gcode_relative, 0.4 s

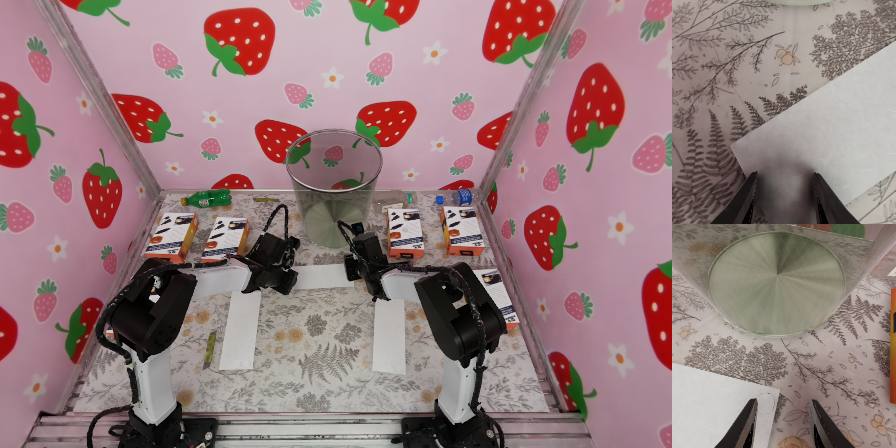R 434 -117 55, 71 21 -67, 27 -96 -2, 41. L 392 81 19, 44 -25 -86, -49 -87 0, 42. Camera -116 -57 885, 63 0 -77, -1 -100 0

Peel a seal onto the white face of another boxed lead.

T1 G91 G1 X-4.5 Y4.2 Z-20.5 A-1.2 B2.0 C0.7 S41.8
T2 G91 G1 X0.3 Y-0.4 Z0.0
